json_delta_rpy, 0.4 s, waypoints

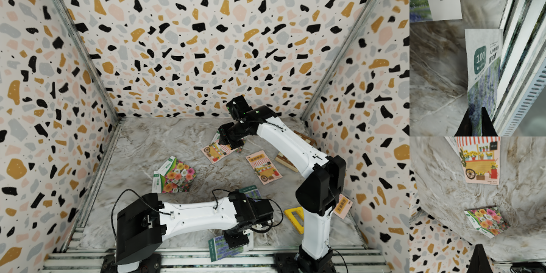R 406 -20 200, 24 43 -87, -81 -40 -42, 0. L 80 -44 87, -7 -4 -100, -97 -24 7, 11. Camera -55 61 795, 64 -2 -77, -1 -100 1

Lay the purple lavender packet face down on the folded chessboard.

{"right": {"position": {"x": -4.2, "y": -3.7, "z": 4.5}, "rotation": {"roll": -0.6, "pitch": -2.2, "yaw": 3.6}, "grip": 0.43}, "left": {"position": {"x": 9.3, "y": 0.7, "z": 50.8}, "rotation": {"roll": -3.2, "pitch": -1.7, "yaw": -0.8}, "grip": 0.00}}
